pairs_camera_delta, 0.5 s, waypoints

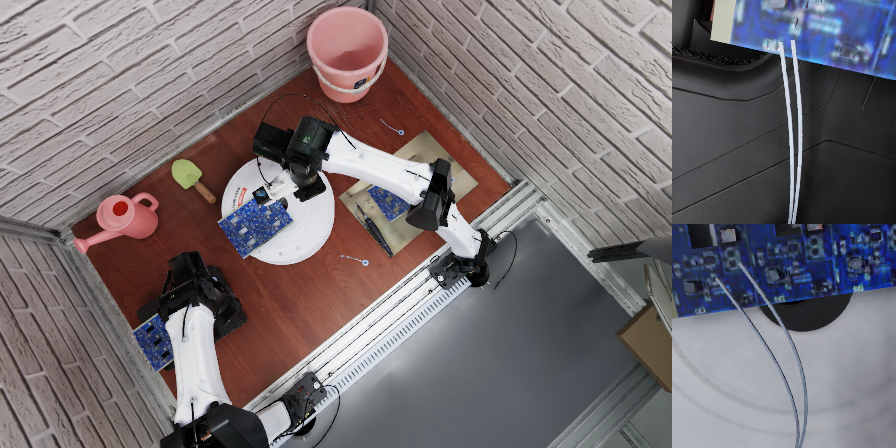R -87 -86 788, -17 25 95, -49 -86 14, 16. L -278 201 814, -6 27 96, -77 -63 13, 16. Camera 918, 0 -22 -98

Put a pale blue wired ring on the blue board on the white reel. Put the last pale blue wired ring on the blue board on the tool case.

R: position x=+1 y=+1 z=+2 rotation rx=-0.1 ry=-0.1 rz=+0.1 grip=-5 | L: position x=+2 y=+1 z=+0 rotation rx=-0.4 ry=+0.3 rz=+0.1 grip=-5
